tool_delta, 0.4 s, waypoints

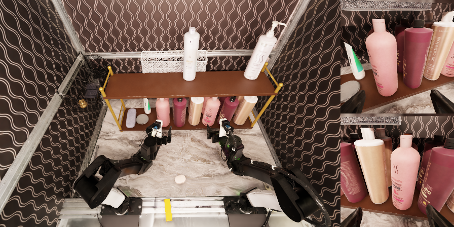R 243 716 487, -18 9 98, 98 0 18, 92. L -56 717 482, 28 10 96, 96 0 -28, 91. Camera 907, -1 78 63, 100 2 0

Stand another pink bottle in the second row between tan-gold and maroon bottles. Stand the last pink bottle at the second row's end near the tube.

R498500500500499500501 L499500500500500500501
